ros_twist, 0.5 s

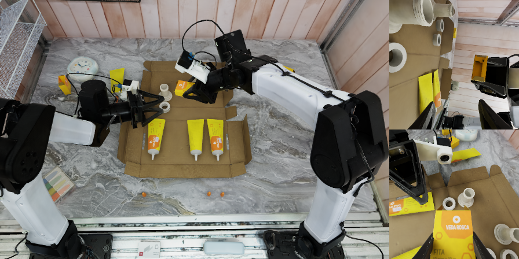R 420 2 133, 22 72 -66, 96 -28 2, 42. L 383 90 101, 32 -93 -18, 15 -14 98, 54. Camera -5 8 702, 45 -3 -89, -2 -100 3

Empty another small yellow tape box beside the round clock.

right_twist: {linear: {x: 0.002, y: 0.008, z: 0.012}, angular: {x: 0.09, y: -0.01, z: 0.28}}
right_gripper: {position: 0.041}
left_twist: {linear: {x: 0.037, y: -0.040, z: 0.003}, angular: {x: -0.14, y: -0.03, z: -0.04}}
left_gripper: {position: 0.054}
